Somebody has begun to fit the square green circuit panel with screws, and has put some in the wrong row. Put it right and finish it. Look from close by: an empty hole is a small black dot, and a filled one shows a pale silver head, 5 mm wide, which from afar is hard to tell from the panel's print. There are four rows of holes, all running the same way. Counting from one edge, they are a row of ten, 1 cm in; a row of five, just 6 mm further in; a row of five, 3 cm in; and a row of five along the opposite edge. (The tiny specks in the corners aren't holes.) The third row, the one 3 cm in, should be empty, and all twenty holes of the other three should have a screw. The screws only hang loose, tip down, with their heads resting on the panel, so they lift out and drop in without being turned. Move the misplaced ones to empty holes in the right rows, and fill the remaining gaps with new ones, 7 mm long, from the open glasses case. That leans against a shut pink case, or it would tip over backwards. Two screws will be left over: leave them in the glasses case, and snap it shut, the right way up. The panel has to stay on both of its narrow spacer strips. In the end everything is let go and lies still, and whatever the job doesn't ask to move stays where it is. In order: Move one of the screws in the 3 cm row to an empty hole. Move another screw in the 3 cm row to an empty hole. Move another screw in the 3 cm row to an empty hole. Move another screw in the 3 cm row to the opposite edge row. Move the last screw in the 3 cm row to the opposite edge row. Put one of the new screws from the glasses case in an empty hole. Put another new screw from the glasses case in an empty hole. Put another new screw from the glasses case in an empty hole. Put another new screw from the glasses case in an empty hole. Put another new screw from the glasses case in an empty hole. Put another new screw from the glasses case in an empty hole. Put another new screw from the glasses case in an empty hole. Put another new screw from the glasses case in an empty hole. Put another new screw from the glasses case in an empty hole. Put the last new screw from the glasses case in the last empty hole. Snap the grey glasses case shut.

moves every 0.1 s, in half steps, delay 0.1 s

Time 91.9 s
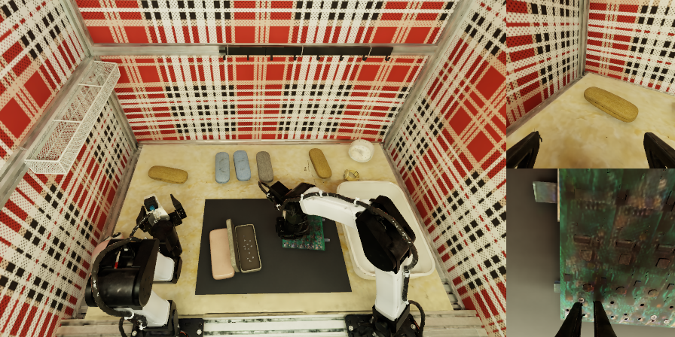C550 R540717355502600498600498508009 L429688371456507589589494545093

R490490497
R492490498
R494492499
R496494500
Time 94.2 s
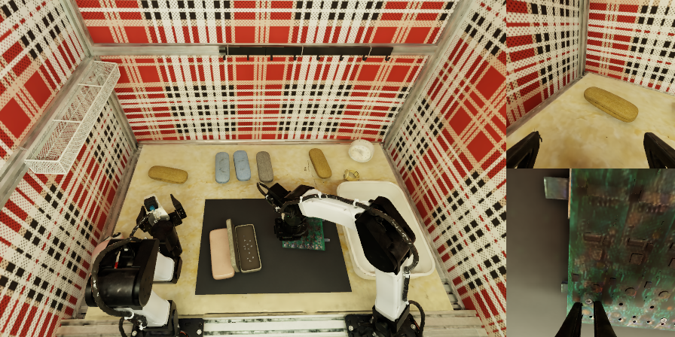C550 R538718354501600499600500508009 L429688371456507589589494545093

hold
hold
hold
R499500502500500500495
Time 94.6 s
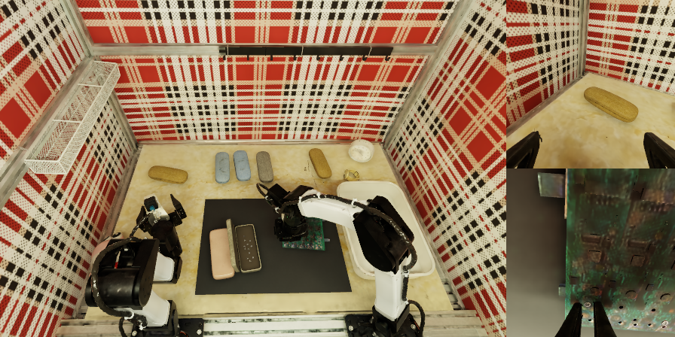C550 R539718354501600498600499508009 L429688371456507589589494545093

R499500502500500500495
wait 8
R500480500503500504500
R500460500506500505500
R500452500507500508500
R500442500509500509500
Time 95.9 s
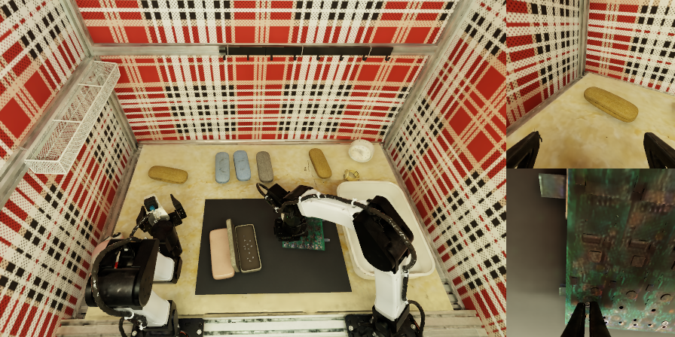C550 R539718354501600498600499508002 L429688371456507589589494545093

R502432528505508507500
R504430551501516503500
R504440575498520499500
R500500500500500500500
